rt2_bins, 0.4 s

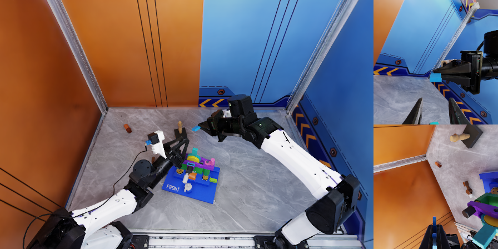R 348 -2 311, 44 74 -51, -41 -34 -85, 3. L 284 70 297, 75 -63 21, -63 -58 51, 35. Camera -135 49 872, 66 1 -75, 1 -100 -1

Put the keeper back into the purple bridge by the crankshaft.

0 128 128 127 128 127 129 255 128 127 129 128 128 127 156
